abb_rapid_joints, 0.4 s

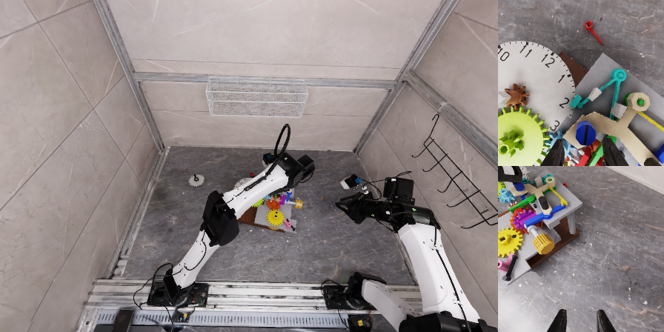R joints -11 56 53 -52 -34 -39, 258 -262 224, 58 45 -68, 62 -78 1, 26. L joints -52 132 137 -86 -29 -76, 352 -20 189, 48 19 -86, 42 -91 3, 33. Camera -119 83 849, 65 -1 -76, 1 -100 3
T_ROB_R: MoveAbsJ [-11.2,56.3,52.8,-51.6,-33.7,-39.4], vmax, fine, tool0;
T_ROB_R: g_MoveTo 25.8;
T_ROB_L: MoveAbsJ [-52.1,131.9,136.6,-85.9,-29.1,-76.0], vmax, fine, tool0;
T_ROB_L: g_MoveTo 32.8;

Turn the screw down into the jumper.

T_ROB_R: g_MoveTo 26.4;
T_ROB_L: MoveAbsJ [-52.1,131.9,136.6,-86.5,-29.1,-76.0], vmax, fine, tool0;
